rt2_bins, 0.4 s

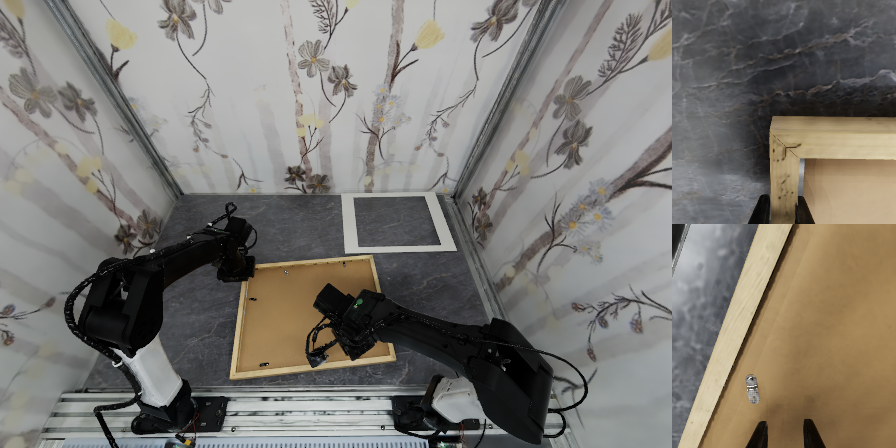R 152 -97 57, 7 8 -99, 84 53 10, 17. L 355 226 28, 13 2 -99, 10 -100 -1, 13. Camera -60 -60 803, 64 -1 -77, -1 -100 1

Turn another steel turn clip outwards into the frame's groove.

0 121 134 126 128 129 137 211 128 128 128 128 128 128 255
